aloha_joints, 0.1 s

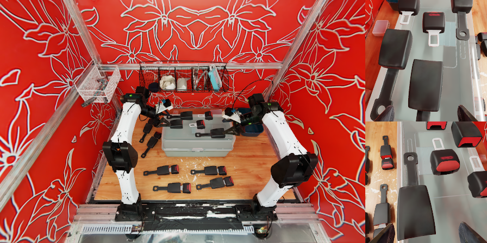R joints 5 99 103 -77 -46 -74, 349 -158 279, 16 73 -66, 99 -12 10, 68. L joints -5 115 124 -83 48 73, 400 145 280, 11 -76 -64, -99 -12 -3, 69. Camera -129 66 887, 65 0 -76, 0 -100 0
[-0.093, 2.000, 2.159, -1.457, 0.836, 1.267, 0.71, 0.082, 1.728, 1.795, -1.337, -0.807, -1.294, 0.69]

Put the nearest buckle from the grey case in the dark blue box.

[-0.093, 2.000, 2.159, -1.456, 0.836, 1.267, 0.72, 0.091, 1.730, 1.790, -1.395, -0.842, -1.305, 0.70]
